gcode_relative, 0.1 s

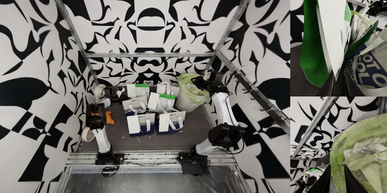R 471 -331 354, 85 23 -47, -15 -76 -64, 31. L 465 194 150, 31 -92 -23, -86 -37 34, 22. Camera -118 61 893, 63 -2 -78, -1 -100 1

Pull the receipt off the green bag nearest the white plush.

T1 G91 G1 X0.0 Y0.0 Z0.0 A0.0 B0.0 C0.0 S32.0
T2 G91 G1 X0.6 Y-0.4 Z1.8 A0.0 B0.0 C0.0 S22.0
